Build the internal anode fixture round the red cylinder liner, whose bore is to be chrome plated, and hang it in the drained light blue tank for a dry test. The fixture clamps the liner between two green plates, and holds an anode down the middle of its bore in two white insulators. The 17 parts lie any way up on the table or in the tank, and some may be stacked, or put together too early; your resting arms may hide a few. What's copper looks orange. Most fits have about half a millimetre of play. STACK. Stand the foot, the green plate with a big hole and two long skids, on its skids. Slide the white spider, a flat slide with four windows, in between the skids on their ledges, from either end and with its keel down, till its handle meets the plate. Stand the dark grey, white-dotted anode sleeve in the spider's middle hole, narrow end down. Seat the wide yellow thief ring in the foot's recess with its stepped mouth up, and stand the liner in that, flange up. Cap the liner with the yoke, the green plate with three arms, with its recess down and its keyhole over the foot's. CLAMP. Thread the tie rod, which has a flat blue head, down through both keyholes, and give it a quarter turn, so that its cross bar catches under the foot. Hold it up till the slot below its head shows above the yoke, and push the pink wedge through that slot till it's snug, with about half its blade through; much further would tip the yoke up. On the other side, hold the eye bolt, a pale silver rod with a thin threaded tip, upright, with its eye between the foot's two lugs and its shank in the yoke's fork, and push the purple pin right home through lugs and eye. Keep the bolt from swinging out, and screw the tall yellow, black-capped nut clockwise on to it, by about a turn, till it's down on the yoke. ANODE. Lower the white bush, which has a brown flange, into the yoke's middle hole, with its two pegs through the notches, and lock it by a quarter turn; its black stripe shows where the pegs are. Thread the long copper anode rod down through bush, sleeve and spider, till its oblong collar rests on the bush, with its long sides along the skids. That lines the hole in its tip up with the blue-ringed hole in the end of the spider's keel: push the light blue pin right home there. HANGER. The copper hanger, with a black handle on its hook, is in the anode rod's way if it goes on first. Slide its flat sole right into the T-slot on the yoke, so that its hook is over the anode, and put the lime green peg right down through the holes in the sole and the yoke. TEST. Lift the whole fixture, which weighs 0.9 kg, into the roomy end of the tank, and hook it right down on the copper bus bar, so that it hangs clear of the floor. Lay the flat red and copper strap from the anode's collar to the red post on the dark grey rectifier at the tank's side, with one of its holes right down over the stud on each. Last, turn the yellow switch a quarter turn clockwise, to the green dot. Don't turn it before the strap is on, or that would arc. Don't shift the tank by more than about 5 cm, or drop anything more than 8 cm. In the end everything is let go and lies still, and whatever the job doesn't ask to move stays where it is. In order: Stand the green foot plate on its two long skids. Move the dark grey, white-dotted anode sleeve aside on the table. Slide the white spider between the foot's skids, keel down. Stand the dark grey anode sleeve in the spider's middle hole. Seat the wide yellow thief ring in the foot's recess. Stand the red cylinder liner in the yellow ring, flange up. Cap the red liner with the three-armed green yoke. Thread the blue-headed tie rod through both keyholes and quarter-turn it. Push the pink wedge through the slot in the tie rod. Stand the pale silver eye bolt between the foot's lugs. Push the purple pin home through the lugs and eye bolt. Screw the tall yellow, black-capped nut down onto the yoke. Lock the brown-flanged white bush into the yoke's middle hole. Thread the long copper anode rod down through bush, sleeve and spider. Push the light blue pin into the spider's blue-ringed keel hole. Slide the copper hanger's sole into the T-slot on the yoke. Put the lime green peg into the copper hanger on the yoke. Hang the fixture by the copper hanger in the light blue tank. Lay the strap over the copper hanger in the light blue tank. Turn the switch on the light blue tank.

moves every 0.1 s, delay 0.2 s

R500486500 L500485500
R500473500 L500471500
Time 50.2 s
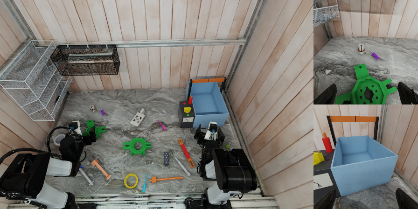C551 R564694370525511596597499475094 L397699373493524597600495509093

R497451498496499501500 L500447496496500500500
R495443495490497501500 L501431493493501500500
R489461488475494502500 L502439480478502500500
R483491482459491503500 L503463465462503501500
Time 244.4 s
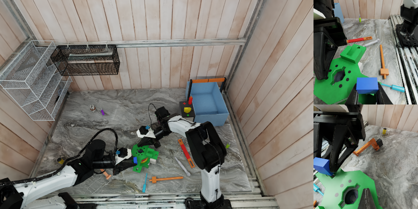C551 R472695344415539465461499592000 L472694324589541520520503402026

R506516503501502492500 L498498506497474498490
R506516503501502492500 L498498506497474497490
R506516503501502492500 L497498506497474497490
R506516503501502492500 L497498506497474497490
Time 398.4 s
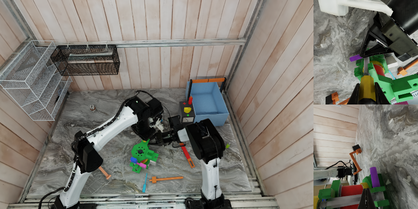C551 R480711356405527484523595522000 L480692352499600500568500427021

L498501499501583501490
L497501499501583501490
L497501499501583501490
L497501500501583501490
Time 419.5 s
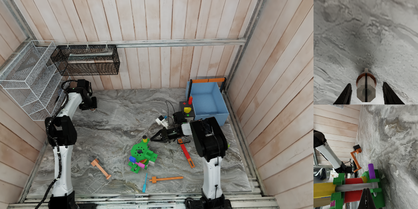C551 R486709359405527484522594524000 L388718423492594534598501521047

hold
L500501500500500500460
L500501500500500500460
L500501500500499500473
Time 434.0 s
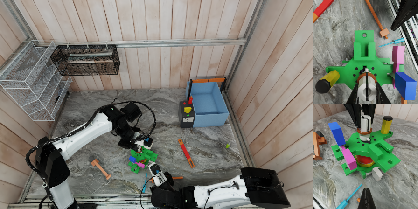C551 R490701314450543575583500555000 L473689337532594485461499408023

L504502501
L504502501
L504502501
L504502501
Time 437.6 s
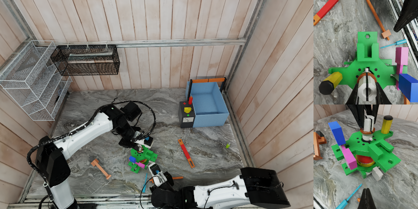C551 R490701314450543575583499555000 L474689339534593485461500408023

L499514499
L499515499
L499518499
L500500500500500500490
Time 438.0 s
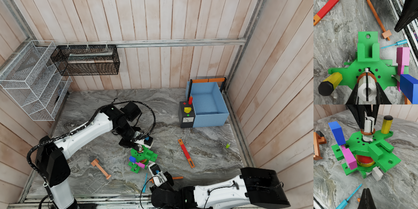C551 R490701314450543575583499555000 L474690339535592485462500408023

hold
hold
hold
L499502499
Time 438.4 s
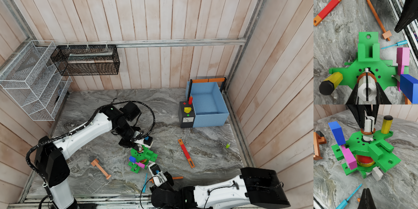C551 R490701314450543575583499555000 L474689339536592485462500408023

L500502499
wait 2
L499501499503500500490
L499501498507500500490
L498501498509500499490
L497501499510500498490
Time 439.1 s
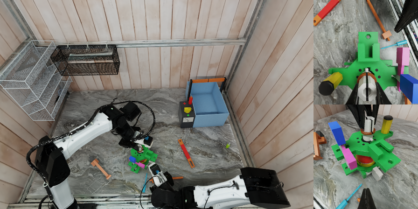C551 R490701314450543575583499555000 L474690339536592485462500408023

L497501499509499499490
L497501499507499499490
L497502498505499500490
L497502498504499501490
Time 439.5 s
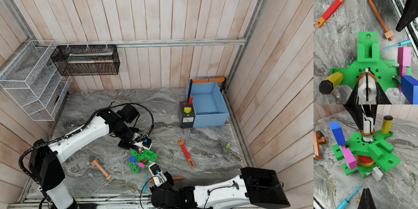C551 R490701314450543575583499555000 L474690338539592491461507408023

L496502498503499501490
L496502497503499502490
L496502497501499502490
L496502497
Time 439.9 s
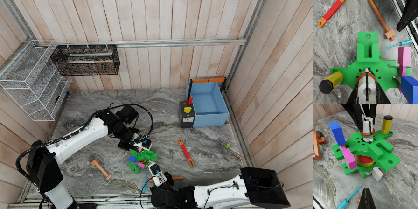C551 R490701314450543575583499555000 L474690338540592492461509408023

L496503497498499503490
L496503498496499504490
L497504498495499505490
L498504500494499505490
L500504501495499504490
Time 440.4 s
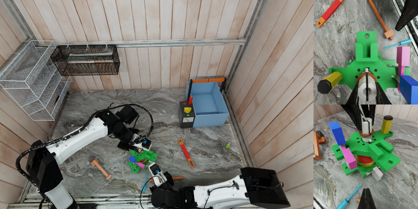C551 R490701314450543575583499555000 L474690338538592491461507408023

L499504501496499502490
L500504501
L500504500
L501506500
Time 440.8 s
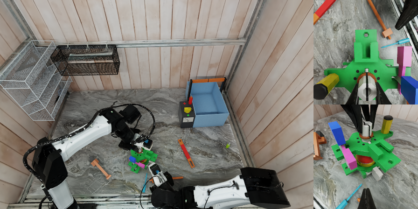C551 R490701314450543575583499555000 L474692338535593488461502408023

L501509500
L501511500
L501512500
L501511500
L501508500
L500506500
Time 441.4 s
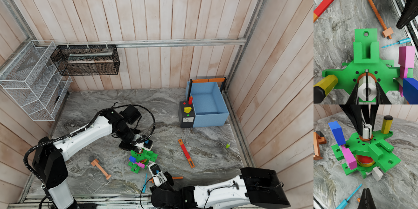C551 R490701314450543575583499555000 L474693338535593487461502408023

L500505500
L500505500
L500505500
L501505500
L501503500
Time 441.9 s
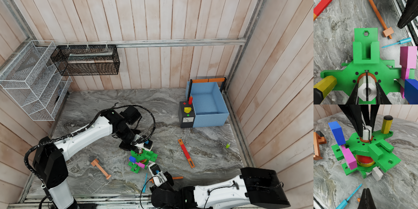C551 R490701314450543575583499555000 L474694338535593487461502408023

L500503500
L500503500
L500503500
L501503500
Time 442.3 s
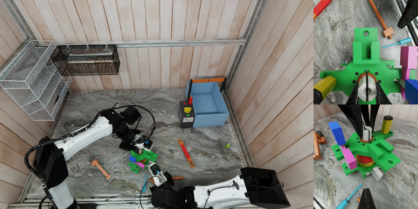C551 R490701314450543575583499555000 L474694338535593487461502408023

L501503500
L500503500
L500503499499494501490
L500502499499489502490
L500502499499484502490
L499502500500482502490
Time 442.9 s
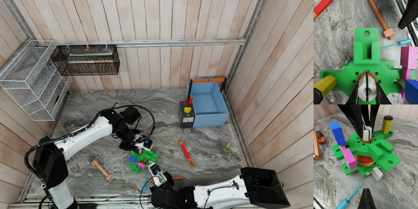C551 R490701314450543575583499555000 L474694338536592487464501407023

L499502500500481502490
L499502500501480503490
L498502500500478503490
L498502500500478503490
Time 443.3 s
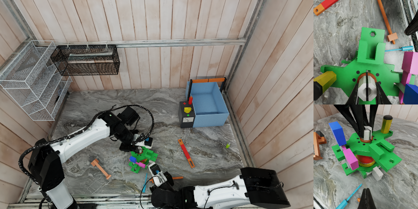C551 R490701314450543575583499555000 L474694338538592492479500402023

L498502500500477502490
L498502500499477502490
L498502499499478502490
L499502499499478502490
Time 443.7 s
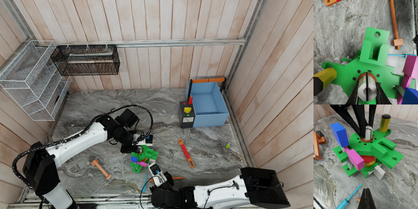C551 R490701314450543575583499555000 L474694338539592499498500400023

L499502499500478502490
L498502499500477502490
L498502499499477502490
L498502499499477502490
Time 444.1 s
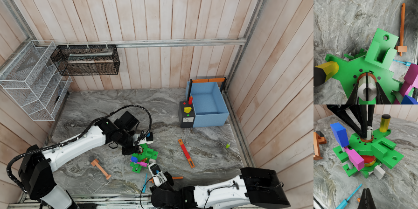C551 R490701314450543575583499555000 L474694338538592506517500401023

L498502499500478502490
L498502499500478502490
L498502499500478501490
L498502499500478501490
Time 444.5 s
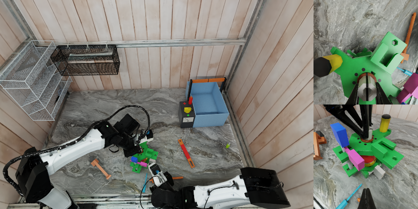C551 R490701314450543575583499555000 L474694338536592513537499407023

L498501499500478501490
L498501499500478501490
L498501499500478501490
L497501499501478501490
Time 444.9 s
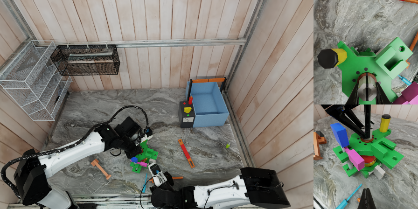C551 R490701314450543575583499555000 L474694338532593520554499416023

L497501499501478501490
L497501500500478501490
L497501500500478501490
L498501499500478501490
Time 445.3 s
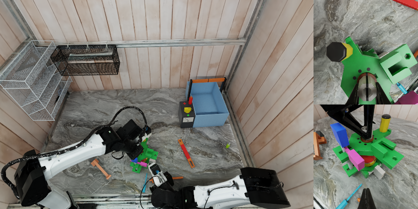C551 R490701314450543575583499555000 L474694338528593526570499428023

L498501499500478501490
L498501500500478501490
L498501500499478501490
L498501500499477501490
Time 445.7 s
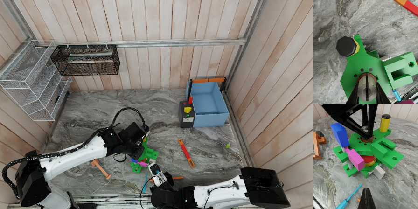C551 R490701314450543575583499555000 L474694338523592531582499443023

L498501500499483501490
L498501500500489501490
L498501500500494501490
L498501500500496502490
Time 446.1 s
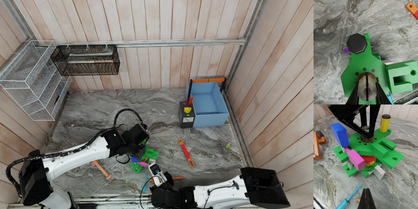C551 R490701314450543575583499555000 L474694338517592534591498458023

L498501499501497502490
L498501499501498502490
L498501500501498502490
L498501500501498502490
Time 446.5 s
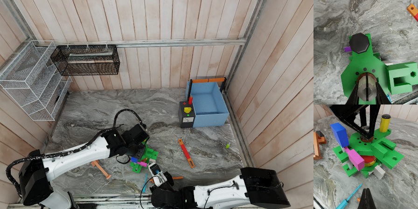C551 R490701314450543575583499555000 L474694338517592534592498460023

L498501499500496502490
L499501499499493502490
L499501500499491502490
L499502500499490502490
L499501500499490503490
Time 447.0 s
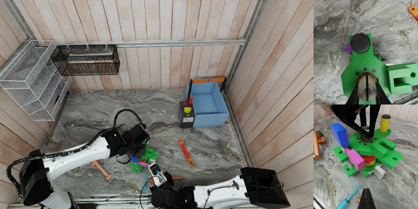C551 R490701314450543575583499555000 L474694338516593534593497463023

L499501500499489503490
L499501500500492503490
L499501500500494502490
L499501500500497502490
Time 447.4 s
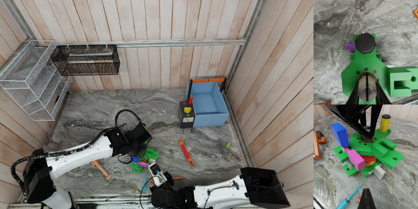C551 R490701314450543575583499555000 L474694338512593534596498471023

L499501500500498502490
hold
R500500500500500500534 L499501500500498502521
R500500500500500500534 L499501500500498502521
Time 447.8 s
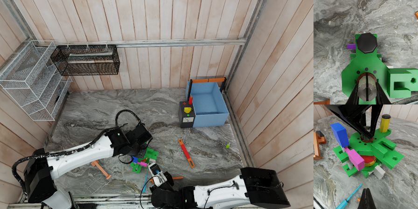C551 R490701314450543575583499555000 L475694338512593534596498473023

R500500500500500500522 L499501500501498502518
L498494501503499501500
L498493501
L498493502
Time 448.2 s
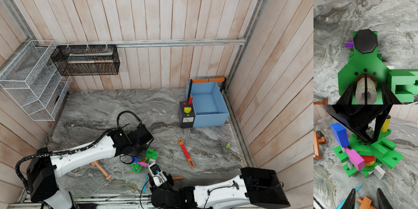C551 R490701314450543575583499555034 L475697338510594532597498474043

L497493503
L498493503
L499493503
L500493502
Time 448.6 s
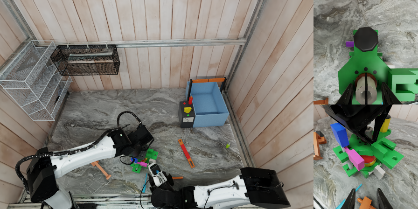C551 R490701314450543575583499555034 L475697338509594533597499474043

R502502500499495499500 L500488500
R503504499498489497500 L500483497
R504505499498485496500 L499478495501501498500
R502504497497482496500 L499475494500501497500
